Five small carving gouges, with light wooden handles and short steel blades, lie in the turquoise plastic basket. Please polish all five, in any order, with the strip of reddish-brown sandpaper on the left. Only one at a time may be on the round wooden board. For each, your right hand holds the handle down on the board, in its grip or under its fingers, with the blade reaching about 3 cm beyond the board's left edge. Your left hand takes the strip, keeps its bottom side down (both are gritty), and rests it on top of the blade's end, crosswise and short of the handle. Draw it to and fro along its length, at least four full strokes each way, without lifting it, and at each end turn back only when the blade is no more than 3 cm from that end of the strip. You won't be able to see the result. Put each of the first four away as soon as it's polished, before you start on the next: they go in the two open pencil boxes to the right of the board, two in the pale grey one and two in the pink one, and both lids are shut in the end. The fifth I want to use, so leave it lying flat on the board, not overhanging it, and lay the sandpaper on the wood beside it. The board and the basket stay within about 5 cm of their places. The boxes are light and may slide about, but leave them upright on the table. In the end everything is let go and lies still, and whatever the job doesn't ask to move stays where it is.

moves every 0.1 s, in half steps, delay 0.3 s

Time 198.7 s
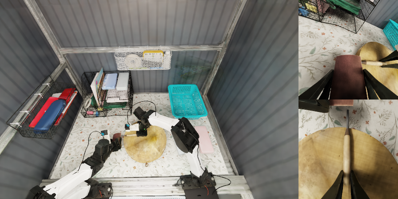C549 R473712351460591493493505600013 L437706342515555582594467505066

R548590475490502472490 L489508497
R548590475489502470490 L492506497
R548590475489502470490 L495502498
R548590475489502470490
R548590475489502470490
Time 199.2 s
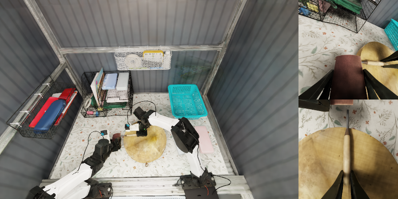C549 R473712351460591493493505600013 L436707342514556581594467506066

R548590475489502470490
R548590475490502472490
R535568481491500478490 L500490500505512504490
R525544487494500485490 L501480497506526508490
R511522492498500492490 L506472495509538509490
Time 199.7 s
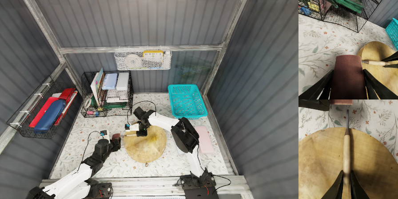C549 R473712351460591493493505600013 L435707341514557581595468506066

R501500497500500500490 L518472491507546510490
R516478505503486501490 L527476486504552512490
R532456513506470499490 L530478484504554512490
R556456525508458503490 L532484483503556510490
R577466534509452504490 L534492482503556510490
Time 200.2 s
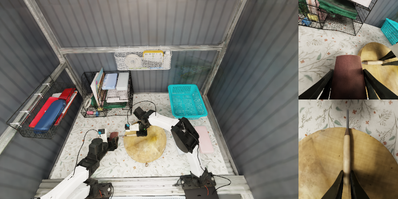C549 R474712351460591493493505600013 L432702342520553582596473494066

R572488521504464503490 L534500482501546506490
R575494515503460501490 L534504482501544506490
R572492512505456504490 L532504483503546505490
R556490507503460505490 L525502487503538505490
R549502508503468505490 L528500488505540504490
